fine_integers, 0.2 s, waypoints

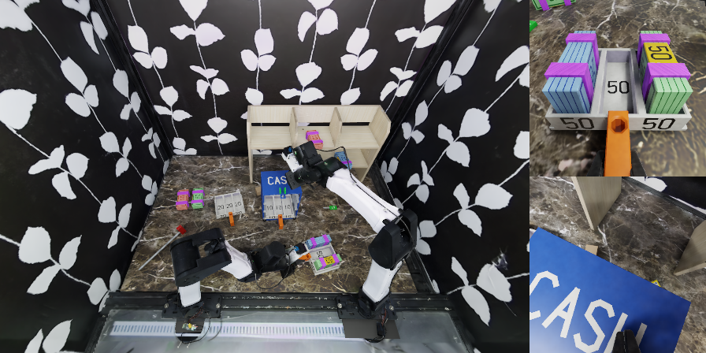R 409 -48 221, 52 31 -80, 52 -86 0, 2. L 155 -86 37, 27 -83 -49, -96 -30 -2, 16. Camera -134 55 883, 64 0 -77, 1 -100 1
40878,-4761,22087,-27221,-7574,-9193,187,15492,-8576,3724,18432,-13732,10928,1586

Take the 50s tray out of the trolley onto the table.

40688,-4816,21504,-27395,-7623,-8857,212,12954,-10348,5515,15117,-14781,10380,0
